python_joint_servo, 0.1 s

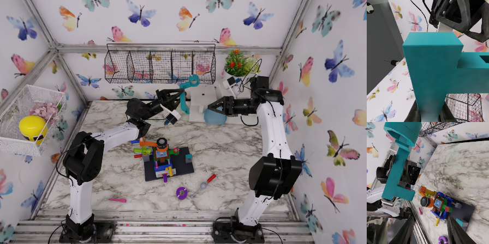R joints -7 102 110 -73 -65 -11, 383 -199 355, 29 88 -37, 50 -47 -73, 44. L joints -31 119 88 62 38 69, 428 -71 389, 26 -88 40, 12 -38 -92, 22. Camera -125 -75 881, 63 -1 -77, 0 -100 1
right.servo_j([-0.119, 1.779, 1.919, -1.277, -1.133, -0.193])
right.gripper.move(0.044)
left.servo_j([-0.537, 2.085, 1.538, 1.088, 0.661, 1.210])
left.gripper.move(0.022)

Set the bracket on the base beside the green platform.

right.servo_j([-0.164, 1.793, 1.939, -1.277, -1.179, 0.153])
right.gripper.move(0.049)
left.servo_j([-0.602, 2.112, 1.562, 1.061, 0.416, 0.831])
left.gripper.move(0.000)
